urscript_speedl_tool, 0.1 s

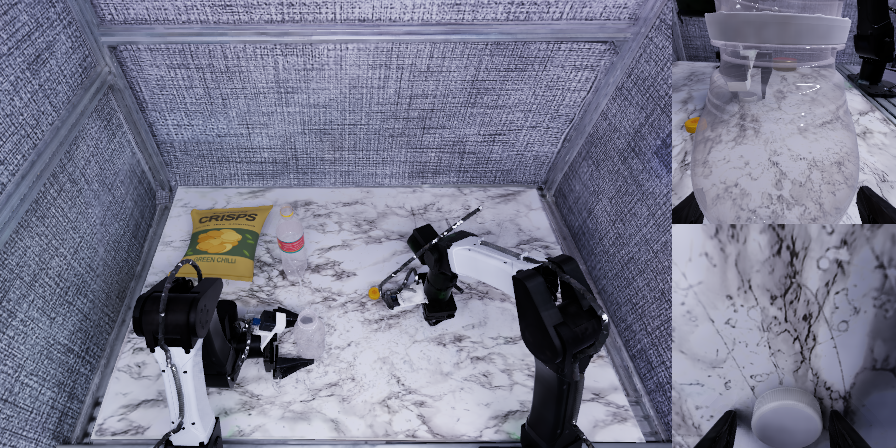R 218 863 455, 0 100 -1, -11 1 99, 57. L -70 827 362, 100 5 8, 8 -1 -100, 89. Camera 878, 0 77 64, 100 1 0

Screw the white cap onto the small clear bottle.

speedl(in_tool([0.004, 0.005, -0.007, -0.03, 0.01, 0.00]), a=5) # right
rq_move(154) # right
speedl(in_tool([-0.002, -0.006, 0.000, 0.00, 0.00, 0.00]), a=5) # left
rq_move(64) # left
